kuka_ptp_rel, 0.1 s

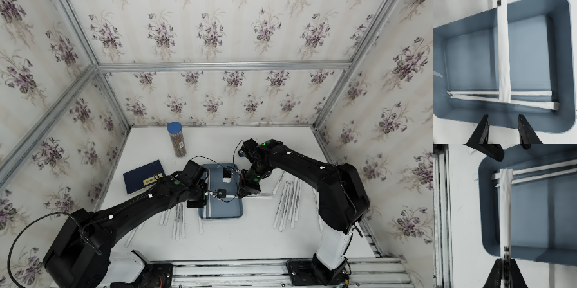R joints 30 112 85 -67 -31 -53, 254 -48 103, -30 43 -85, 94 -4 -35, 7. L joints -35 83 49 -29 10 60, 258 89 91, 28 -39 -88, -95 6 -32, 30. Camera -60 51 789, 65 -1 -76, -2 -100 0

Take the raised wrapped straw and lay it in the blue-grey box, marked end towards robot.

R: GRIP(4.8)
L: PTP_REL {A1 -0.14, A2 0.04, A3 0.00, A4 0.09, A5 -0.13, A6 -0.13}
L: GRIP(30.4)
